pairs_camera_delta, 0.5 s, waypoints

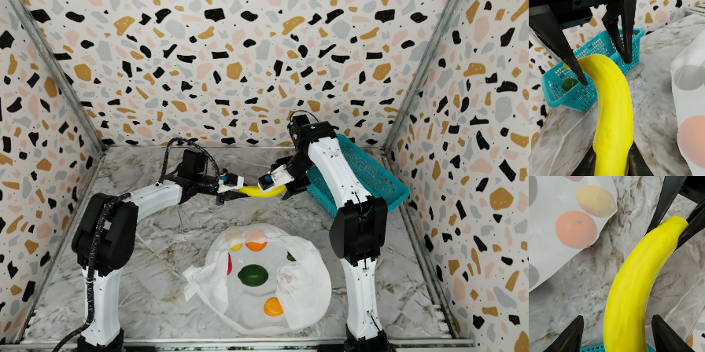R 45 37 898, -42 57 71, -50 -80 34, 63. L -51 47 920, 95 17 28, -8 95 -29, 22. Camera 888, 1 -63 -77

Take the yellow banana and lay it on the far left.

R: position x=+1 y=+4 z=-31 rotation rx=+2.1 ry=+3.5 rz=+6.2 grip=+1 | L: position x=-32 y=-5 z=+5 rotation rx=-1.1 ry=-3.5 rz=-3.2 grip=-8
